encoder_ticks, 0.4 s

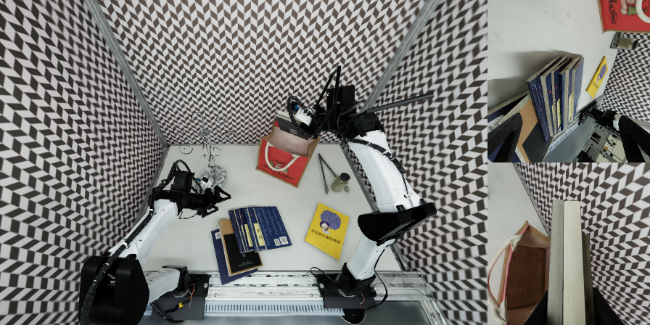R joints 14 109 130 -54 -10 -53, 490 -147 382, 75 36 -55, 66 -43 61, 34. L joints -5 74 48 -38 46 -32, 266 161 152, 23 -75 -62, 18 -60 78, 93. Camera -42 64 796, 63 1 -78, 0 -100 -1
2208,3288,3527,1432,1938,1439,34,1996,2890,2595,1613,2574,1682,93

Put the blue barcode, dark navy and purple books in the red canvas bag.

2162,3349,3424,1499,1810,1490,0,1996,2890,2595,1613,2574,1682,93
